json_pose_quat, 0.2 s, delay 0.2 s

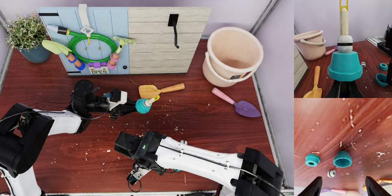R 161 -89 78, 24 -22 -95, 71 70 2, 69. L 304 -22 158, -5 -100 -4, -99 6 -14, 11. Camera -7 -7 861, 44 -6 -90, -2 -100 5
{"right": {"position": [0.161, -0.089, 0.078], "rotation": [0.156, 0.380, 0.910, -0.056], "gripper": 0.069}, "left": {"position": [0.304, -0.022, 0.158], "rotation": [0.467, 0.458, -0.557, 0.511], "gripper": 0.011}}

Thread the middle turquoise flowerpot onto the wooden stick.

{"right": {"position": [0.160, -0.092, 0.076], "rotation": [0.156, 0.377, 0.911, -0.064]}, "left": {"rotation": [0.466, 0.458, -0.558, 0.512], "gripper": 0.000}}
